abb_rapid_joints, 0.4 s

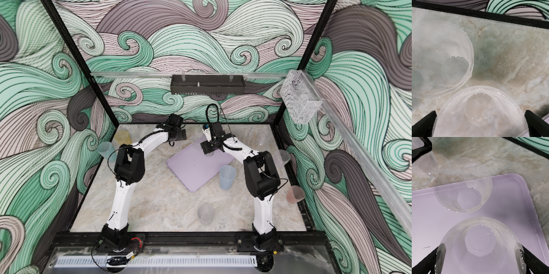R joints 24 114 86 -26 -3 -5, 467 -87 109, 52 29 -80, 50 -87 1, 83. L joints -22 136 116 -39 -19 -29, 556 126 81, 58 11 -81, 19 -98 0, 96. Camera -130 -64 879, 65 0 -76, 0 -100 0
T_ROB_R: MoveAbsJ [24.2,114.4,86.1,-25.7,-3.4,-5.1], vmax, fine, tool0;
T_ROB_R: g_MoveTo 82.8;
T_ROB_L: MoveAbsJ [-22.0,136.2,116.2,-39.2,-19.1,-29.0], vmax, fine, tool0;
T_ROB_L: g_MoveTo 96.0;

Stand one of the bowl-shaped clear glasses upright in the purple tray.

T_ROB_R: MoveAbsJ [24.4,116.9,85.8,-24.6,-3.8,-4.6], vmax, fine, tool0;
T_ROB_R: g_MoveTo 72.3;
T_ROB_L: MoveAbsJ [-21.8,136.2,116.1,-39.8,-18.1,-28.2], vmax, fine, tool0;
T_ROB_L: g_MoveTo 96.5;
